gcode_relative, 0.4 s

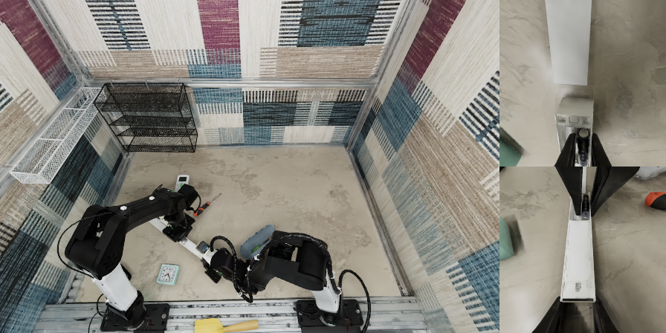R 179 100 13, 48 69 -54, 82 -57 0, 28. L 256 198 26, -7 7 -99, 82 -56 -10, 16. Camera -114 -61 890, 64 0 -77, -2 -100 -1

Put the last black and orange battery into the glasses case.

T1 G91 G1 X-0.4 Y0.1 Z0.1 A0.0 B0.0 C0.0 S10.4
T2 G91 G1 X-2.3 Y1.6 Z0.7 A-6.0 B-8.4 C0.4 S14.5
